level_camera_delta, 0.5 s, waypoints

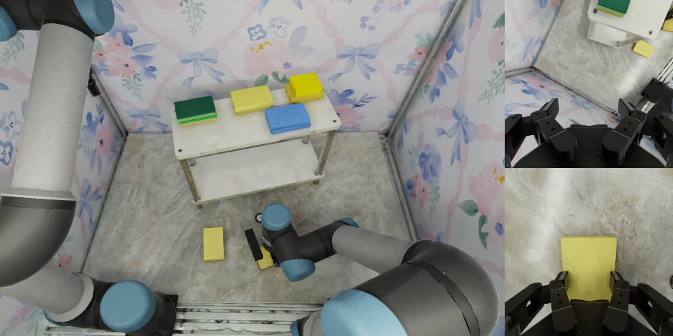R 46 1014 351, 0 100 0, -34 0 94, 52. L -417 507 620, 0 100 0, 50 0 -87, 85. Camera 1034, -2 82 57, 100 2 0

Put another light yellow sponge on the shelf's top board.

R500482499500500500490 L500500500500500500499
